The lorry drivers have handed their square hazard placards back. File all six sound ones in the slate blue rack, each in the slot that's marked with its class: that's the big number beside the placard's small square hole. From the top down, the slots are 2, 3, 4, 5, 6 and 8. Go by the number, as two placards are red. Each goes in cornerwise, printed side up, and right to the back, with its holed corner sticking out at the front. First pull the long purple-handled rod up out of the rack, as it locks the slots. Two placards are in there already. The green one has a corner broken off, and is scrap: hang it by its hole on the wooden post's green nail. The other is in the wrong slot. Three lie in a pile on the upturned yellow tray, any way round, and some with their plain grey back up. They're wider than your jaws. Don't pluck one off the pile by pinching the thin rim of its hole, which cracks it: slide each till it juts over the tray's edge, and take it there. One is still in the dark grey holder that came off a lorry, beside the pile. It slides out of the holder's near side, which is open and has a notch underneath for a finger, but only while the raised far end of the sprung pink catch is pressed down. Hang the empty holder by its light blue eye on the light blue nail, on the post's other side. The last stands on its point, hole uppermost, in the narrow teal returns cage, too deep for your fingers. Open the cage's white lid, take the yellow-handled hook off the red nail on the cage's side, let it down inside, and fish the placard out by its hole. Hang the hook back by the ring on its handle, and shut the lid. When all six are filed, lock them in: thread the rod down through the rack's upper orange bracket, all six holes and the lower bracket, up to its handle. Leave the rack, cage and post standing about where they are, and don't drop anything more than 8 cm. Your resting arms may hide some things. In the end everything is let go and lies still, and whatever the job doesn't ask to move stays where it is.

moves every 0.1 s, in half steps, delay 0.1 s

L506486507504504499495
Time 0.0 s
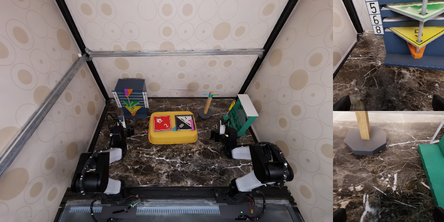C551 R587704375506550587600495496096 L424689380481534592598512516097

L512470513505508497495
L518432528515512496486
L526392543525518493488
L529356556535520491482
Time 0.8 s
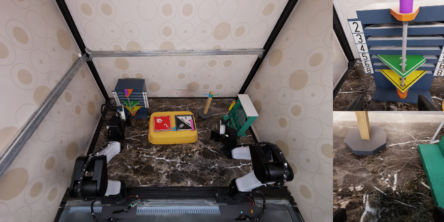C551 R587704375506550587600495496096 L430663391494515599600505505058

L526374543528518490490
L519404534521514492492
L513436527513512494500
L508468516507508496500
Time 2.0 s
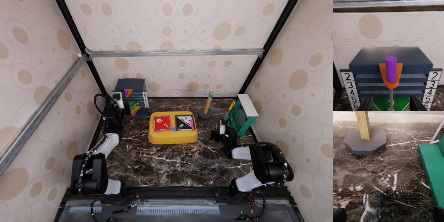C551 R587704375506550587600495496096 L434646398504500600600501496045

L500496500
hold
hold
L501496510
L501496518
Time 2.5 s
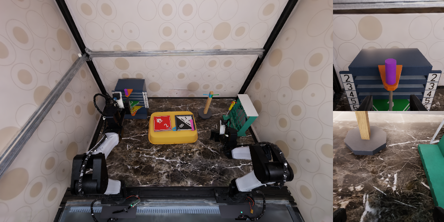C551 R587704375506550587600495496096 L434645398504500600600501496045

L502496539500500500495
L503498551500500500495
L505498557500500500495
L506500554
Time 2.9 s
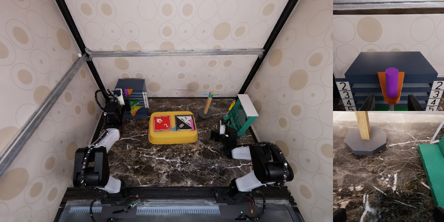C551 R587704375506550587600495496096 L434645406504500600600501496040

L506500538
L505498526
L503500512
L503500505
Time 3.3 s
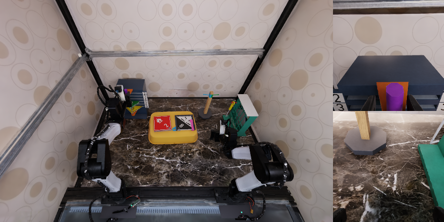C551 R587704375506550587600495496096 L434645412504500600600501496038

L503502503
L502504501
L502504501500498500495
L502504501500498500495
L500502500500498500495
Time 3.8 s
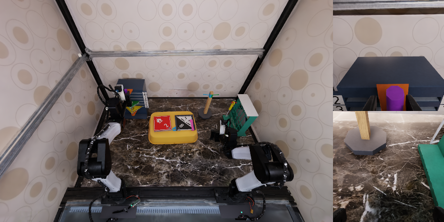C551 R587704375506550587600495496096 L434645412504500600600501496034

L502502499500500500495
L502500499500500500495
L502500499500500500495
L502500499500500500495
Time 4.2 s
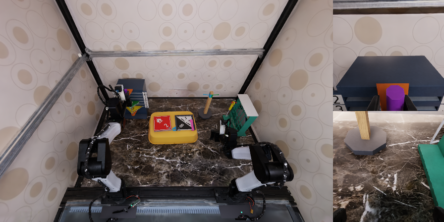C551 R587704375506550587600495496096 L434645412504500600600501496027

L502500499500500500495
L500500500500500500495
L500500500500500500495
L500500500500500500495
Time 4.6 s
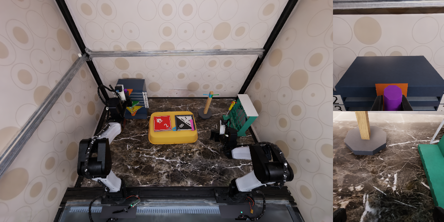C551 R587704375506550587600495496096 L434645412504500600600501496020

L498500499500498500495
L496500499500498500495
L496500499500498500495
L496500499500498500495
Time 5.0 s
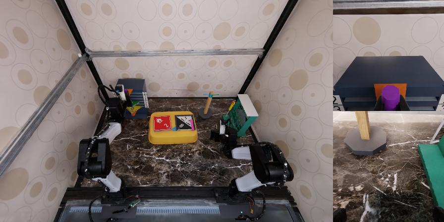C551 R587704375506550587600495496096 L434645412504500600600500496017

L496500499500498500508
hold
hold
hold
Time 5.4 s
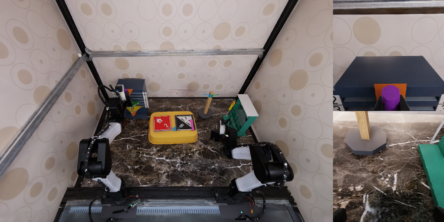C551 R587704375506550587600495496096 L434645412504500600600500496017

hold
L498488499504500501500
L499474496506500500500
L498462494508500500500
L500450494508500500500
L500428492506500500500
L501406489506500500500
L501384487508500500500
L500366485513500501500
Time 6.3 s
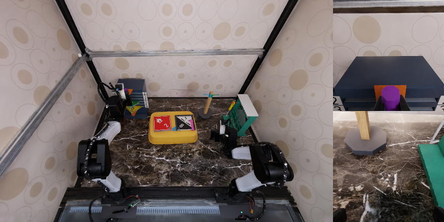C551 R587704375506550587600495496096 L434641412504503600600500496017

L502364483513502501500
L501382481508502500500
L504400482
L504414482
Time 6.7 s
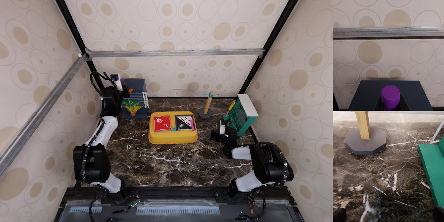C551 R587704375506550587600495496096 L434621412503496600600499497017

L504418482
L503418481
L506420484494504502500
L505424488490504503500
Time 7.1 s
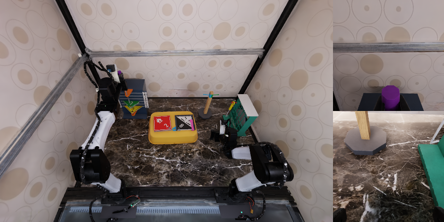C551 R587704375506550587600495496096 L434607411503495600600499497017

L505432497488504501500
L505448505484504502500
L506468513480504501500
L506474515480504501500
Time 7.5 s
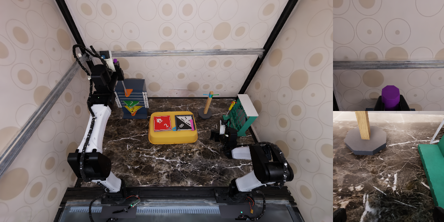C551 R587704375506550587600495496096 L434591410503494600600499497017

L507480511484504502500
L505486505488504503500
L507504502488504503500
L507514502490504503500
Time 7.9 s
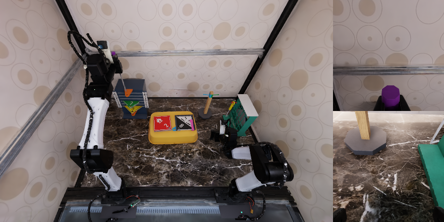C551 R587704375506550587600495496096 L434584411502496600600499498017

L507518504492504502500
L507516504492504502500
L507512504494504502500
L507512504494506502500
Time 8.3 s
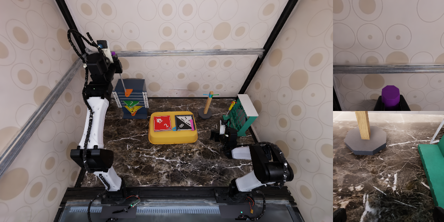C551 R587704375506550587600495496096 L434586412502499600600499498017

L507508502497506503500
L506500498
L506496498
L503494497
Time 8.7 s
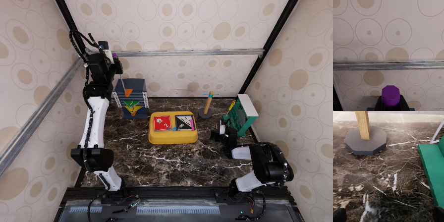C551 R587704375506550587600495496096 L434587412503501600600500497017

L502494499
L500496500
hold
hold
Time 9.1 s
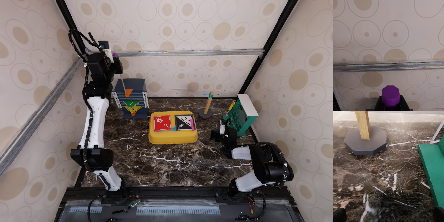C551 R587704375506550587600495496096 L435586412505500600600501495017

hold
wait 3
L495530483479498499500
L490558463459498501500
L485582436440498501500
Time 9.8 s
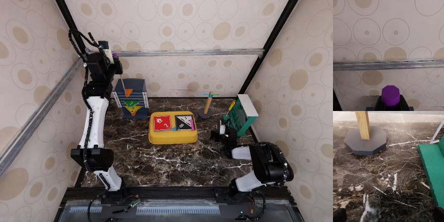C551 R587704375506550587600495496096 L434589411504507600600500496017

L479598414430498502500
L485618413432500501500
L492632415438500502500
L501646417442500501500
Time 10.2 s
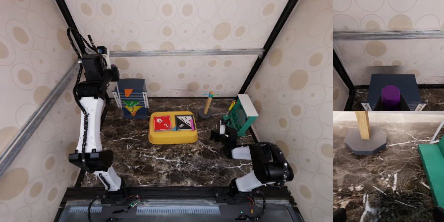C551 R587704375506550587600495496096 L430603401502536593600500497017

L504648420449500501500
L503642425453500502500
L501640427455500504500
L502636429457498503500
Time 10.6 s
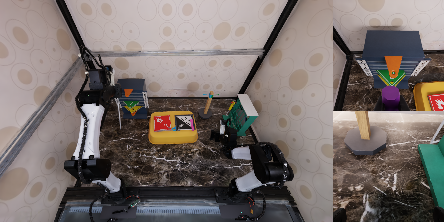C551 R587704375506550587600495496096 L431627390503561579600499497017

L500636430457498503500
L500634428457498503500
L498634428458498505500
L500636428458498505500
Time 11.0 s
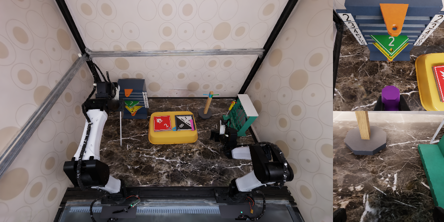C551 R587704375506550587600495496096 L431650381504578563600498497017

L498636428458498505500
L498636428456498505500
L498636430456498505500
L502640435450498507500
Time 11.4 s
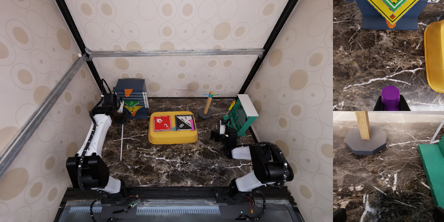C551 R587704375506550587600495496096 L431672371503590544600497498017

L505650441442498507500
L512654460436498507500
L517654469431498506500
L514630476450498505500
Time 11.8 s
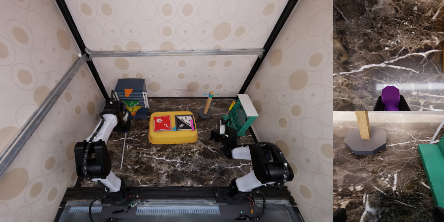C551 R587704375506550587600495496096 L433696367503599515600498498017

L509600485470496506500
L502568485489496507500
L499564482493498506500
L499560471489498505500
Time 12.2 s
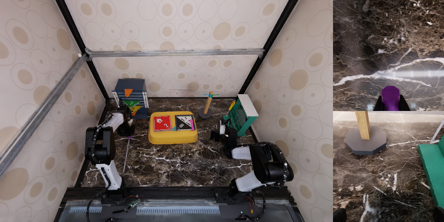C551 R587704375506550587600495496096 L434709367502600507600498498017

L500552469487498506500
L499534471487498506500
L499520471489498505500
L500516469489498505500
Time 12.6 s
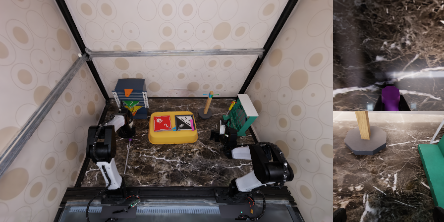C551 R587704375506550587600495496096 L434714368502600506600498498017

L500514467487498506500
L499514465487498506500
L499514465487498506500
L500512469487500506500
